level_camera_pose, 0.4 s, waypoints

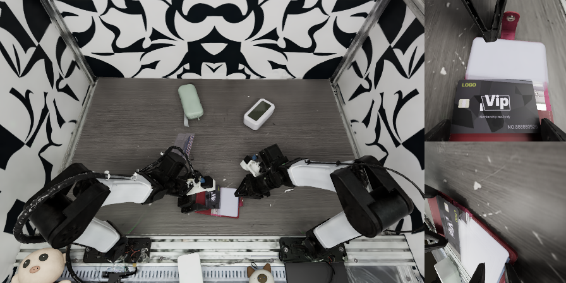R 104 817 273, -69 71 -12, 71 70 10, 18. L -19 811 265, 75 66 0, 0 -1 -100, 84. Camera 839, 1 86 51, 100 -1 0
R526704318431571488571570510018 L495703316575566500500499400084

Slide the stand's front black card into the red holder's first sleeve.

R526707317433573486573568508018 L494703316575567500501499400080
